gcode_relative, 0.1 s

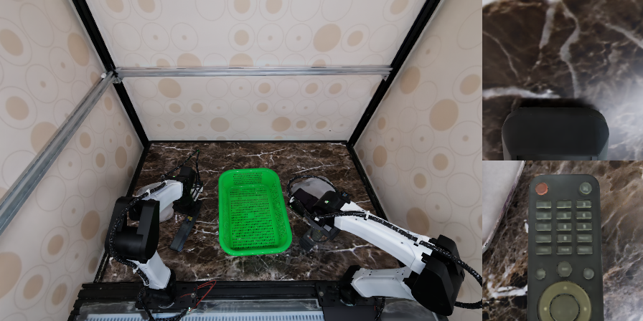R 209 -245 152, 38 -43 -82, -76 -64 -1, 73. L 298 258 39, 10 -4 -99, -33 -94 0, 17. Camera -129 65 881, 65 -1 -76, -1 -100 1

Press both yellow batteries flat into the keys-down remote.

T1 G91 G1 X0.0 Y0.0 Z0.0 A0.0 B0.0 C0.0 S73.1
T2 G91 G1 X-1.4 Y0.6 Z5.5 A0.2 B1.2 C0.0 S16.5
